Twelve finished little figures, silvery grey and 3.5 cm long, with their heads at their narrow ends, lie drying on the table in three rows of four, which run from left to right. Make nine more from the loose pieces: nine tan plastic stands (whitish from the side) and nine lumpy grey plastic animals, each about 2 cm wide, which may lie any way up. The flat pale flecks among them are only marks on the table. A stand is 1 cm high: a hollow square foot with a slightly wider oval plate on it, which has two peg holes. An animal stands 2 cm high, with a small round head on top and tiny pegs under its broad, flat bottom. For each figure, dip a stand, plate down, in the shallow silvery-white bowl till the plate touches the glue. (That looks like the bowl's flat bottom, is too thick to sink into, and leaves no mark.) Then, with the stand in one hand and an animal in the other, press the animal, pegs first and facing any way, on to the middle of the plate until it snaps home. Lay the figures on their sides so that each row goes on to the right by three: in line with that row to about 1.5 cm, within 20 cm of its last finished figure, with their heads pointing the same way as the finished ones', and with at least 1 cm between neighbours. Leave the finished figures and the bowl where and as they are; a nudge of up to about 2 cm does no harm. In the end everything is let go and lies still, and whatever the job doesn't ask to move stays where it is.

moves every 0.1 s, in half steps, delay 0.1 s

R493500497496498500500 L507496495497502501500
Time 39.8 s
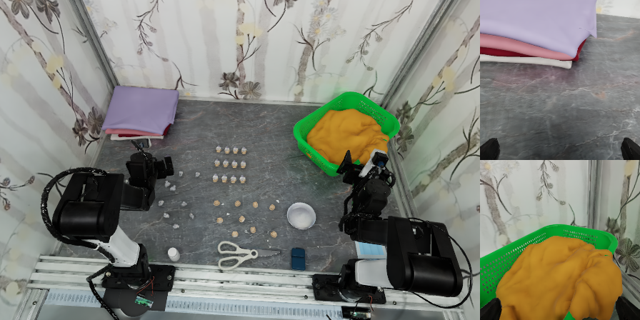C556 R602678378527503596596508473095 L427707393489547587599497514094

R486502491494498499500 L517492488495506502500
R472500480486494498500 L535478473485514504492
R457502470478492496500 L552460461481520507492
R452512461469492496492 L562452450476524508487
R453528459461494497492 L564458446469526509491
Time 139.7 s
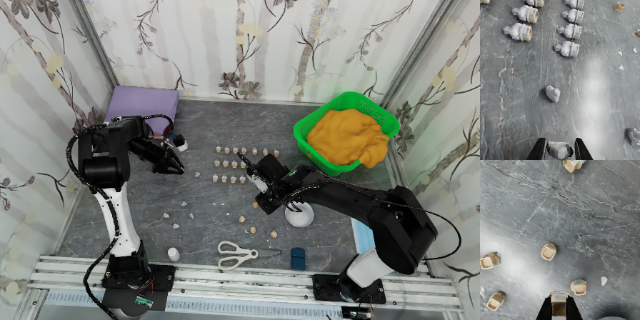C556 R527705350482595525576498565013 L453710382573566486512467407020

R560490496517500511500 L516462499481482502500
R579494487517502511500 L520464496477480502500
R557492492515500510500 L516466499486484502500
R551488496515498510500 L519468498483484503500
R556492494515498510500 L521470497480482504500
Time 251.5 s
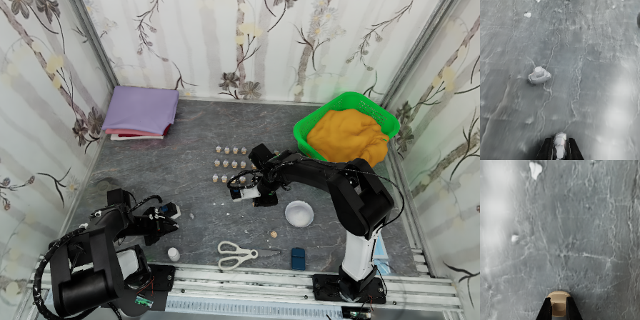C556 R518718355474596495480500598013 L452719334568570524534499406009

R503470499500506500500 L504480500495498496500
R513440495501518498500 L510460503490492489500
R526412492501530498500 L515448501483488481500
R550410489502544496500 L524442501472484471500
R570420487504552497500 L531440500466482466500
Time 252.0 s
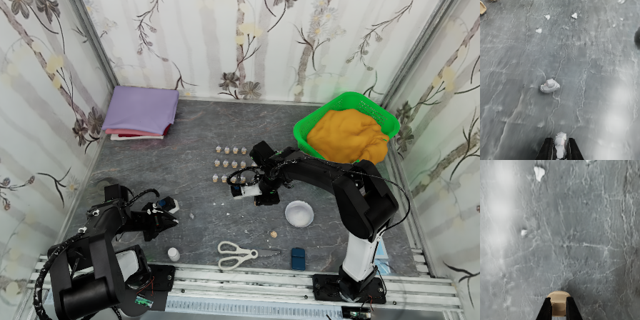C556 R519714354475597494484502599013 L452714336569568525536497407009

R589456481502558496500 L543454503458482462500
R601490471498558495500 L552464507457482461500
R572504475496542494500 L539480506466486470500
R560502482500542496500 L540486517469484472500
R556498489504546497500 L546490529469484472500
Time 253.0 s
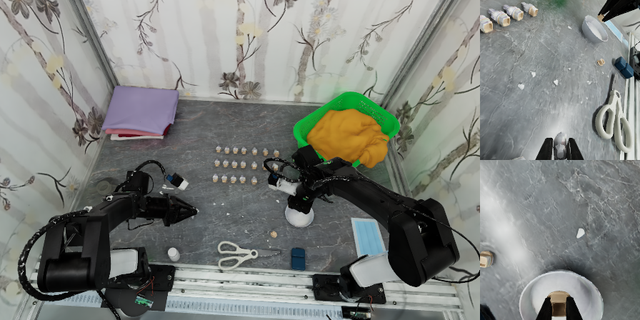C556 R547705347478597509547502588013 L470705342589545512539442429009

R538526500507546503500 L551470536464486465500
R525542499508532502500 L551468533463488467500
R515550501510522503500 L550466531461490466500
R512546497511512501500 L550462531463494467500
R512536497513508502500 L548460530463496467500
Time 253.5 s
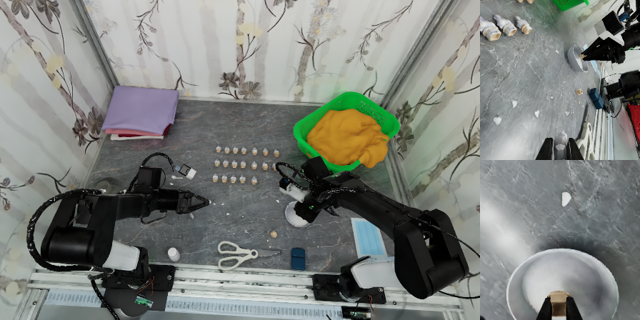C556 R553712344481597512564503577013 L480702348595530509530418451009

R512524493514506502500 L547458527466498468500
R513518491514506502500 L545456526468498469500
R513516491511504501500 L542454523471498473500
R515518487504504500500 L539452521475498474500
R512504494 L531452519484498479500
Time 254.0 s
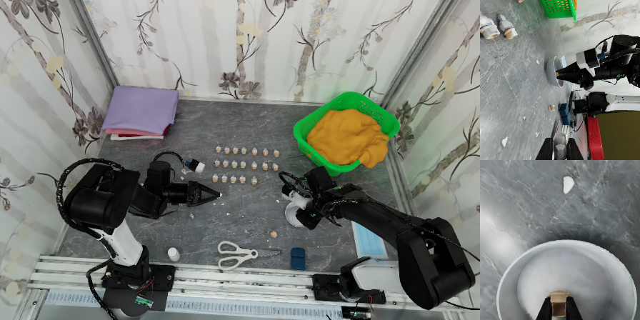C556 R554716342479596517565501576013 L488699352599515503515404477009

R507492499 L523456518493498481500
R499466511502504496500 L515460516502496486500
R491440527505504498500 L510468511507496490500
R486434533508504502500 L507474508510496494500
R484432537515506510500 L506480505511496496500
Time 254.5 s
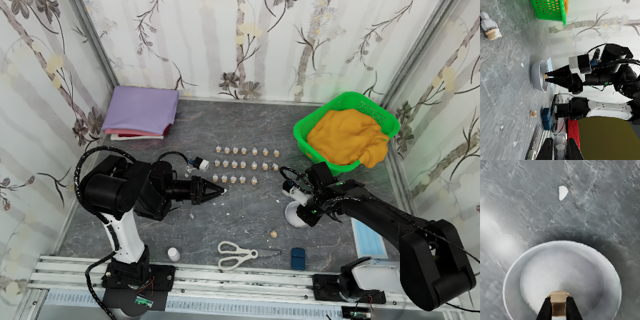C556 R554711344478596518566501575013 L491695354600508502508401488009

R483438532519506516500 L505484504511496496500
R477438533528506525500 L504484506511496496500
R470430543537506533500 L504486506510496498500
R467430551543506541500 L506488510507496499500
R464436551546506542500 L511490514
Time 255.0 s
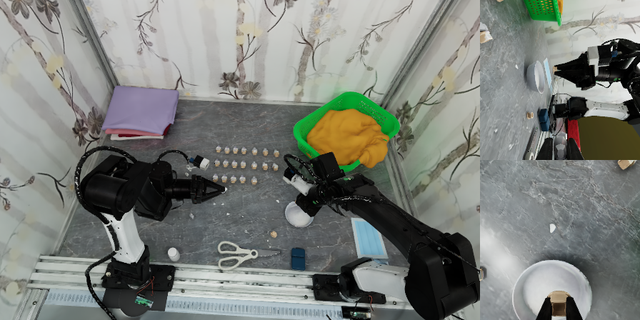C556 R551701349471592527567499574013 L492693354600506501506401485009

R464444547544504543500 L524478525499496497500
R461442548545504544500 L534470534495496496500
R461434552549504546500 L549462546492498494500
R461430552551504547500 L556458554488496492500
R470436543543504536500 L541472544487496494500
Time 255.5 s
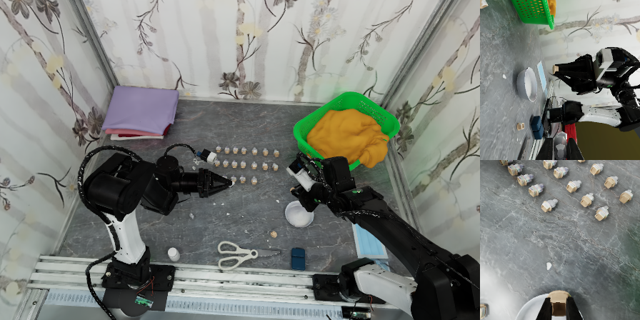C556 R546694356452574548570499571013 L498688358600504499503401485009

R470432543544502537500 L541472544483494494500
R472428544545502540500 L544470546481494493500
R475436537541502535500 L540474542485494495500
R475430537543504536500 L545470544484496492500
R474420541548504539500 L547470549479496492500
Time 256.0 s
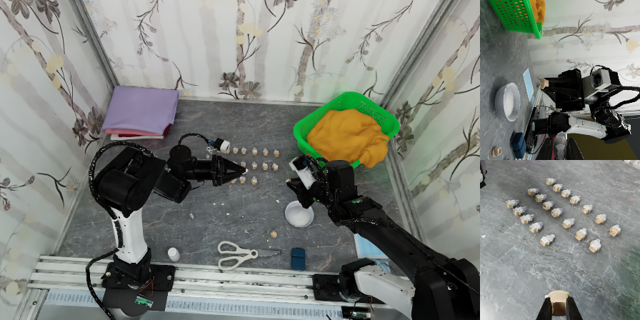C556 R543690360443558558571500570013 L508682365600499498499400491009

R477428533543502534500 L540476546481496493500
R475426533544502537500 L544468546481496493500
R474422532546500538500 L543468545479496492500
R478428527542500533500 L539472543481498493500
R482424524542500533500 L538478541481498493500
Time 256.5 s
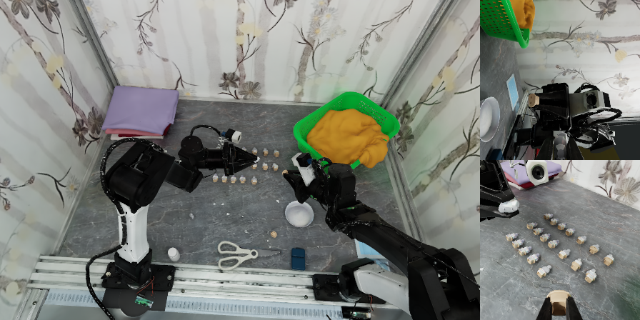C556 R540685365437538568573500568013 L516676371600494496494400500009

R481418520543502534500 L532484535480496495500
R483422516542502533500 L531482533485496495500
R486428511537502529500 L528482529487496496500
R490430506533500523500 L517490524490494497500
R491430505533500523500 L516496523489494499500
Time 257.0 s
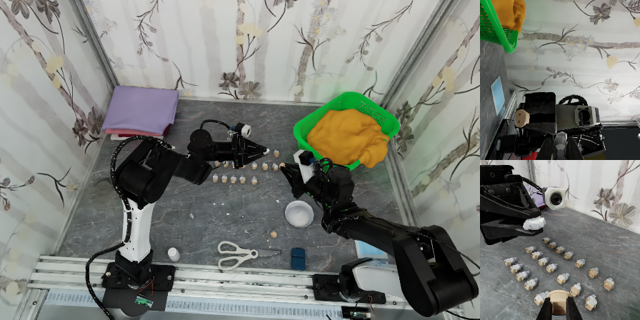C556 R537681370434520572574502568013 L524670376599490494490401508009

R492436503531502524500 L515500520489494499500
R492444503531502524500 L516498521489494499500
R491442500531502524500 L516496521489494499500
R493438501531502524500 L515498520491494500500
R496436500532502522500 L514500518492494498500
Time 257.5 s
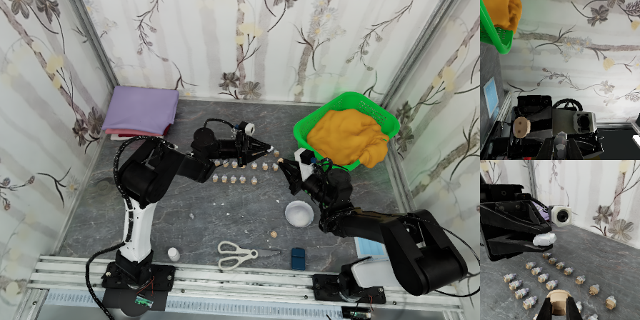C556 R536678372432510573573502568013 L526669377599488494489401510009

R496436498532502522500 L513502515493494501500
R500442496526502519500 L509506513493494501500
R502446492523502516500 L506502516496494500500
R503448490520502514500 L503502517496494500500
R503456488516502512500 L503502517496494500500
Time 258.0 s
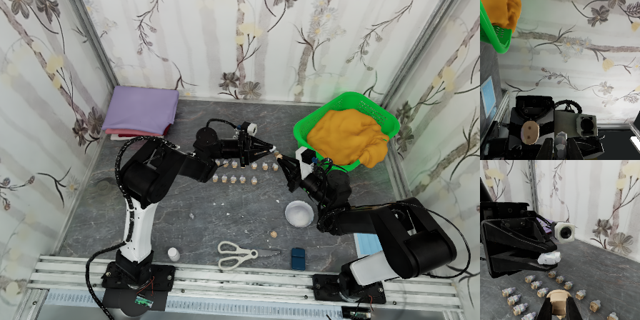C556 R535675374432499573573501568013 L528669377599488494489401513009

R503462490514502511500 L501502516496494500500
R503464490515502510500 L501504516497494501500
R503466490514502509500 L502504514497494501500
R501470494513502506500 L501504512
R502476496509502504500 L499502506
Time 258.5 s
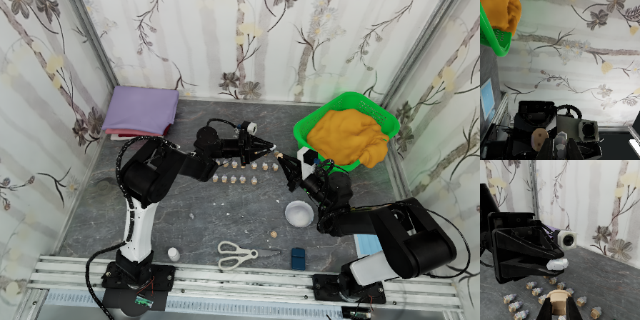C556 R535672373432495573573501568013 L529669378599488496489402514009

R503482499507502503500
R503488499
R501494498
hold
hold
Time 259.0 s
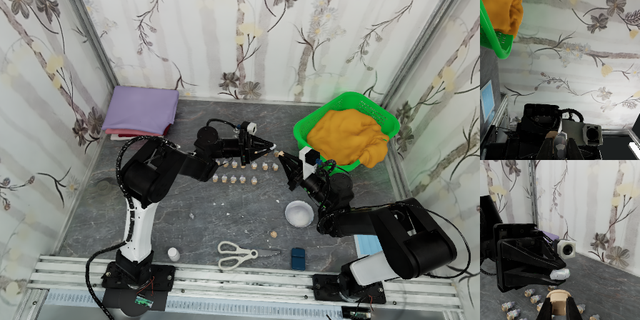C556 R535670373433490573574500567013 L529669379599488497489402515009

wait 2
L501502498
L502504496
L503508495
L503512495
L503514493
L503514493
L505510489
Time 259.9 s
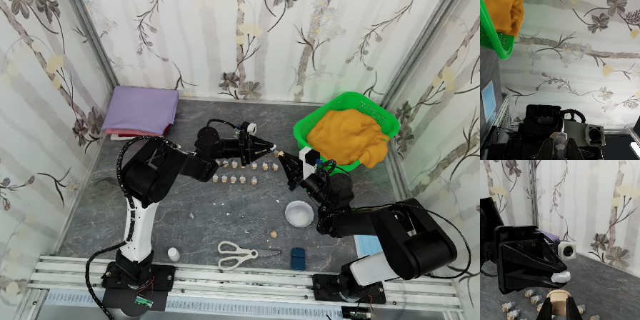C556 R535670372433490573574500567013 L529670379599489497489402514009

L506506487
L506506487
L503506488
L502506492
L499506493
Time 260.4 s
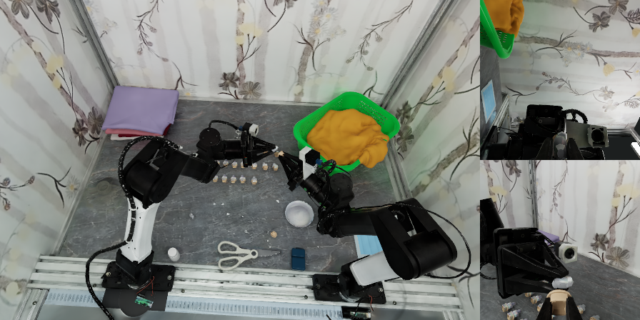C556 R535670372433490573574500567013 L530670378599488497489402514009

L499506493
L499506493
L499506493
L498502495
hold
hold
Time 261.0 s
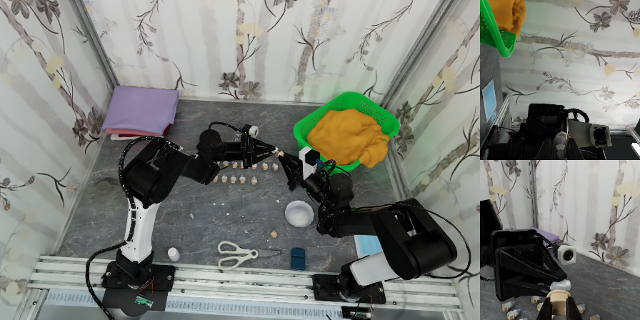C556 R535670372433491573574500567013 L530671377599489497489402514009

L502498496
L504498495
L510498489
L514496485
L516494481
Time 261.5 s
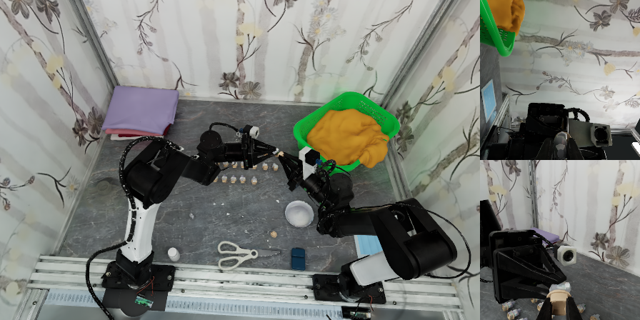C556 R535670372433491573574500567013 L531671376599488497489402514009

L518490477
R498494499 L515488478
R498492499 L517486475
R496490498 L517484470500506500500
R496490498 L513484473500508500500
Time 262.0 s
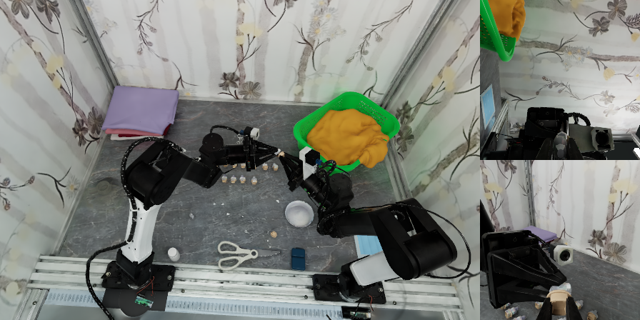C556 R536671373434492575575501566013 L532672377599488502488402514009

R495490497 L507484477502510501500
R495490497 L506484478502512501500
R495492497 L502484481502512501500
R495492497 L499486484502512501500
R496492498 L499486484502512501500
R498494499 L502486483502512501500
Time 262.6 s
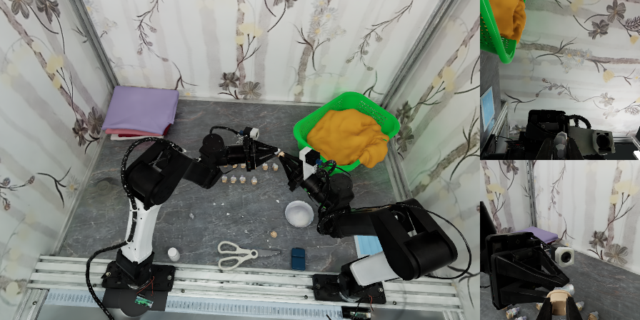C556 R535671373434492574575501567013 L532672377599488503487402514009

R504498506 L502484487502508501500
R505500507 L500484491502506501500
R507500508 L500484491502506501500
R505502507 L500484491500506500500
R506504505 L501484494
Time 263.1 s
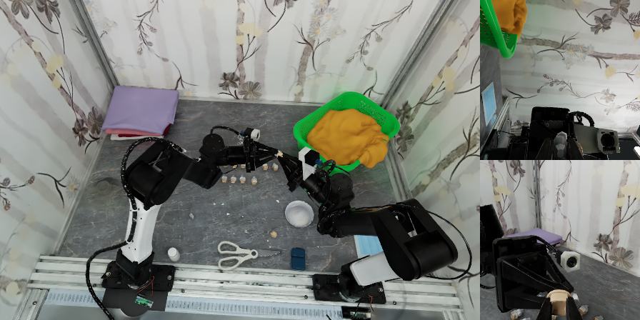C556 R534669372431490572572500569013 L532673375599488499489402514009

R506504505 L500482496
R503504504 L499482497
R502504501 L500484500
R502504501 L501488503
R500506500 L500494504
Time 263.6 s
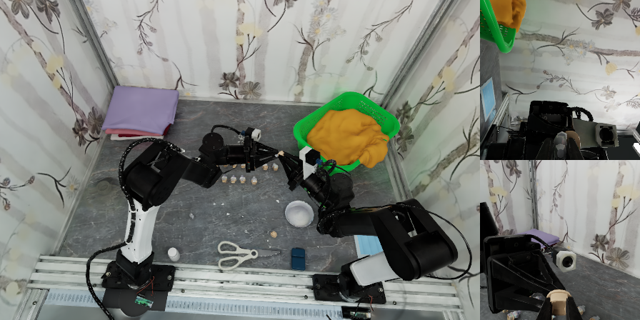C556 R535669372433490573574500568013 L532671374599489497489402515009

R500506500 L500494504
R500506500 L500494504
R500506500 L500494504
R500506500 L500496504
R500506500
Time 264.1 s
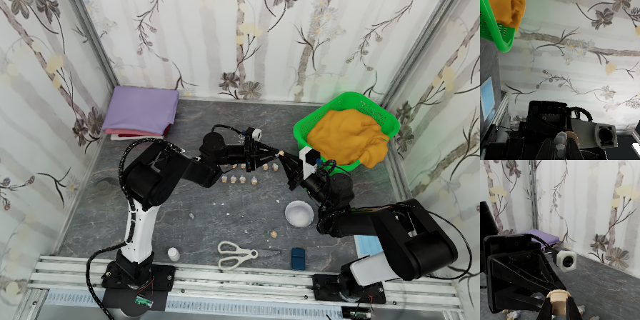C556 R535669372433490573574500567013 L533671374599489497489402515009

R500506500
R500506500
R500506500 L501502503504510497500
R500506500 L500506504504522495500
R500508500 L500512504507534495500
R498516499493500497500 L498524504507542495500
R498514499495500497500 L495538497504536500500
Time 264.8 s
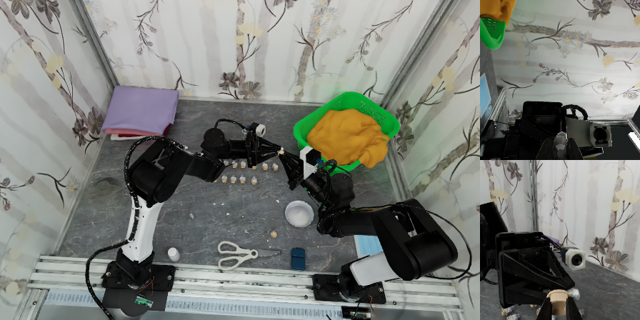C556 R535668372433489573574499568013 L534668376598485487487402513009

R500506500 L496552489501526507500
L497554483496518509500
L497550488496512509500
R501494498 L499546493494508508500
R501494498 L500546496494506508500
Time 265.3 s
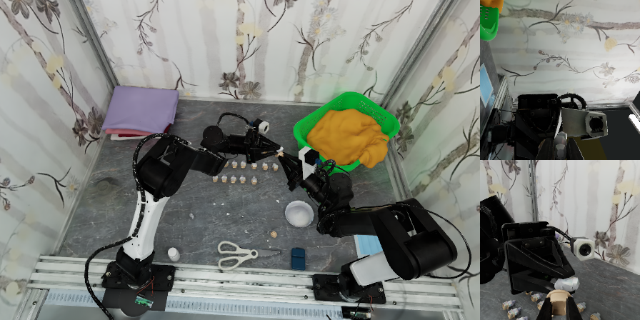C556 R535670373433492574574501568013 L533668376596485476487401510009

R501494498 L500546496494506508500
R501494498 L500546496494506508500
R501494498 L502542496495506506500
R502492501 L502532496495504506500
R502484501 L501524498496502505500
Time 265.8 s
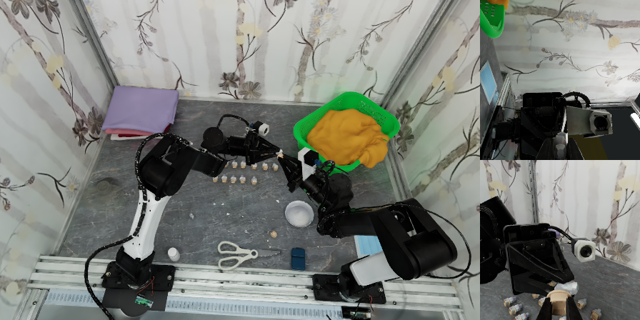C556 R535672372432494573574501568013 L533671375596486475488401510009

R502480501507500503500 L501518498494502504500
R502482501505500503500 L501514498494502504500
R499488502 L499506502
R499492502
R499496502 L498496504
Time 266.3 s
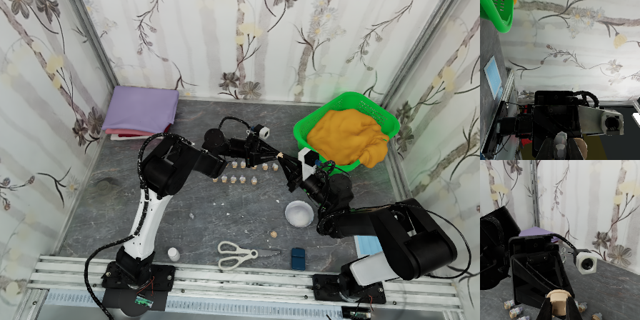C556 R534670372432491573573500568013 L533674374595488472491401512009

L498496504
L500494504
L500492504
R499504502 L500492504
R500504500 L500492504
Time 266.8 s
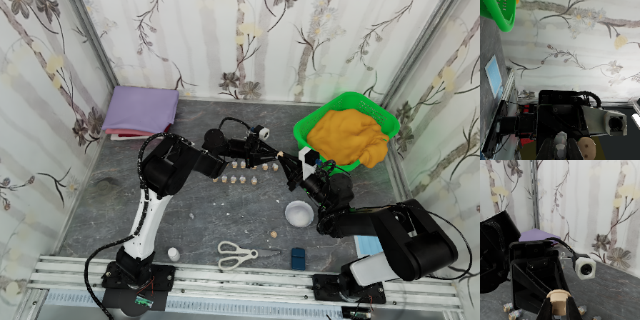C556 R534669372432490573573500568013 L533674374595488473491401513009

R500506500 L500492504
R500506500 L499492502
R500506500 L499492502
R500506500 L500494500
L498494499
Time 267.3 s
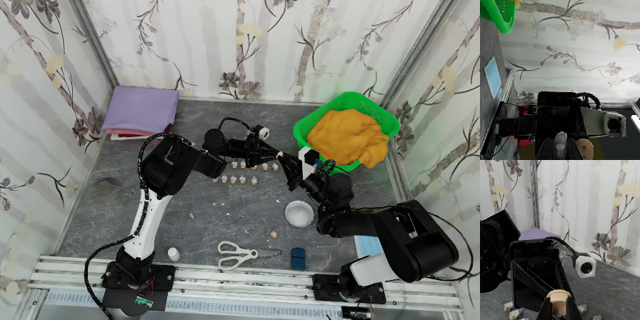C556 R534669372432491573573500568013 L533674375596488474491401513009

L498494499
L498494499
L498496499
L498496499
L498494499
L498496499
L498496499
L496498503501496498500
L493500505501492498500
L486500511501484498500
L481498515501476498500
L479494521502472496500
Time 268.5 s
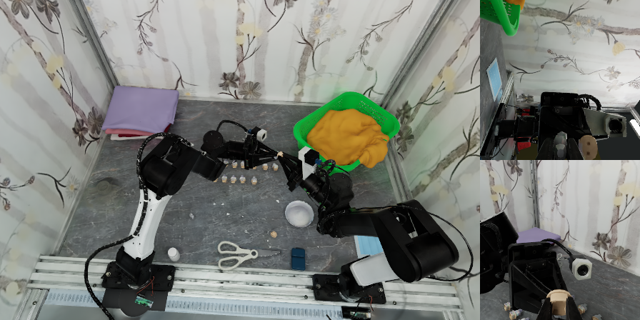C556 R534670372432491573573500568013 L532676375597488478491402516009

L481492522504474497500
L485494522504478497500
L491490514503482499500
L496482505503484499500
L498478499504486500500
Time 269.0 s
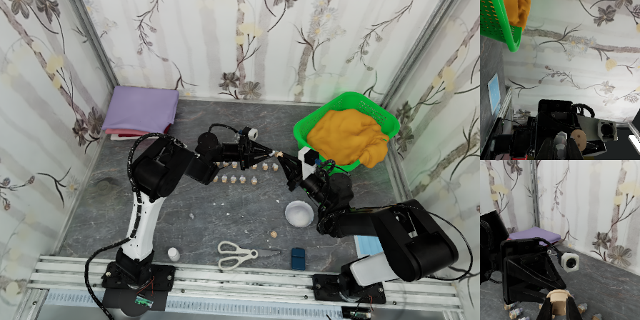C556 R534670372432491573573500568013 L528675378599487492489402516009

L502476496505488498500
L505484498505492498500
L505496498
L507502495
L508502493
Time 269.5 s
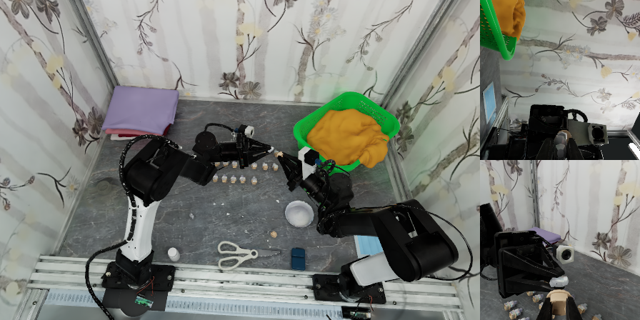C556 R534670372432491573573500568013 L527672379599487500487402515009

L508500493
L508498493
L506498492
L504498495
hold
